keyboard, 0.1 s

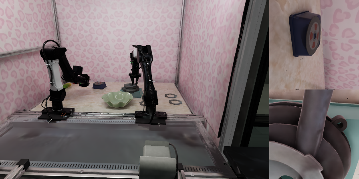R 0 440 1398, -6 100 -1, 99 6 -13, 20. L -386 423 1421, 27 36 89, 10 -93 34, 33. Camera 536, 0 33 94, 100 0 0

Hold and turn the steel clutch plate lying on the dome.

R> r3 x11 L> x1
